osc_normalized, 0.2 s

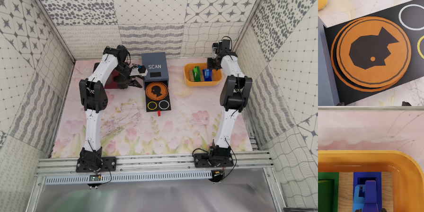R 553 -372 127, 55 1 -83, 1 -100 0, 15. L 422 67 147, -16 -69 -71, -96 28 -5, 57. Camera -187 -10 941, 49 -2 -87, -4 -100 0

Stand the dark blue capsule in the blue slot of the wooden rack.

[-0.004, 0.000, 0.000, 0.000, 0.000, 0.000, 1.00, 0.000, 0.000, 0.000, 0.000, 0.000, 0.000, -0.25]
